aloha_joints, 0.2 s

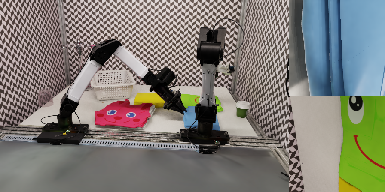R joints -12 73 53 -26 -9 82, 359 -358 181, 69 0 -72, -72 1 -69, 27. L joints -66 125 82 -2 21 -69, 168 -224 54, -8 -74 -67, -6 -67 74, 9. Camera -955 -148 541, 93 10 -34, 10 -99 0
[-1.157, 2.187, 1.426, -0.044, 0.372, -1.206, 0.10, -0.211, 1.277, 0.930, -0.455, -0.154, 1.427, 0.30]

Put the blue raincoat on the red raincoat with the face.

[-1.158, 2.203, 1.413, -0.015, 0.368, -1.211, 0.00, -0.211, 1.277, 0.930, -0.455, -0.154, 1.427, 0.30]
